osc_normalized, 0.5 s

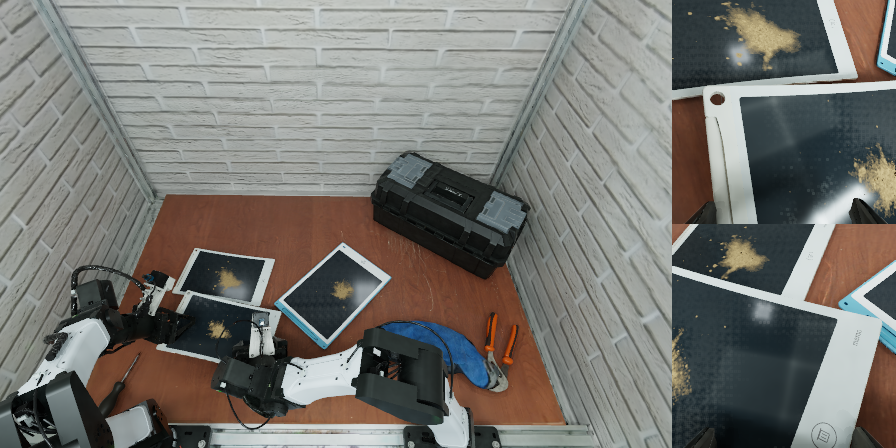R 196 122 70, 75 29 -59, 21 -96 -20, 70. L 249 313 92, 51 -45 -74, -37 -88 28, 71. Camera -122 -56 891, 64 0 -77, 0 -100 1

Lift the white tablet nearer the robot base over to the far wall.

[0.015, -0.003, 0.002, -0.008, 0.001, 0.002, -0.51, 0.038, -0.006, -0.002, -0.005, 0.009, -0.012, -0.51]
